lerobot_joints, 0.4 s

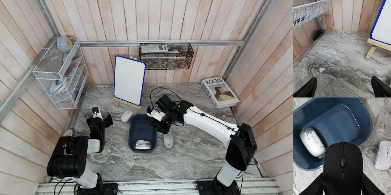R joints 43 100 84 -54 -3 -14, 291 -25 147, 20 29 -94, 83 -56 1, 56. L joints 0 92 22 51 -12 -4, 396 337 101, 93 19 -32, 20 -98 -1, 90. Camera -104 60 881, 63 -2 -77, -3 -100 0
{"right_j1.pos": 42.8, "right_j2.pos": 100.2, "right_j3.pos": 84.4, "right_j4.pos": -53.7, "right_j5.pos": -3.4, "right_j6.pos": -13.7, "right_grip.pos": 62, "left_j1.pos": -0.1, "left_j2.pos": 91.5, "left_j3.pos": 22.2, "left_j4.pos": 50.7, "left_j5.pos": -11.9, "left_j6.pos": -3.7, "left_grip.pos": 100}

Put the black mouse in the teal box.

{"right_j1.pos": 48.5, "right_j2.pos": 123.4, "right_j3.pos": 109.4, "right_j4.pos": -62.0, "right_j5.pos": -9.5, "right_j6.pos": -37.5, "right_grip.pos": 46, "left_j1.pos": -0.1, "left_j2.pos": 91.5, "left_j3.pos": 22.2, "left_j4.pos": 50.7, "left_j5.pos": -11.9, "left_j6.pos": -3.7, "left_grip.pos": 100}
